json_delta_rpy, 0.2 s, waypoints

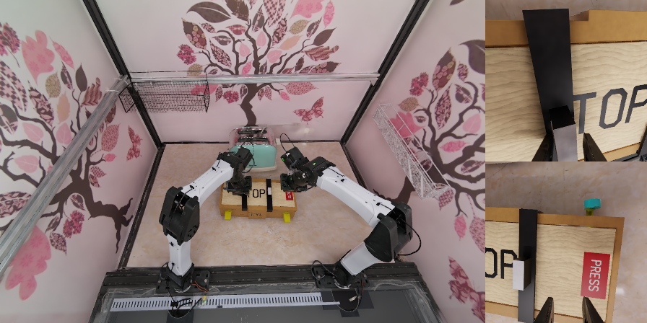R 311 -119 176, 32 15 -93, 0 -99 -15, 25. L 315 59 127, 3 -25 -97, -7 -97 25, 25. Camera -128 71 888, 64 -1 -77, -2 -100 -1

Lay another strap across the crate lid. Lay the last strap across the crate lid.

{"right": {"position": {"x": 5.3, "y": -35.5, "z": 9.8}, "rotation": {"roll": -4.5, "pitch": -3.2, "yaw": -2.7}, "grip": 0.26}, "left": {"position": {"x": 15.8, "y": 11.0, "z": -0.6}, "rotation": {"roll": 6.8, "pitch": -4.2, "yaw": 1.6}, "grip": 0.26}}
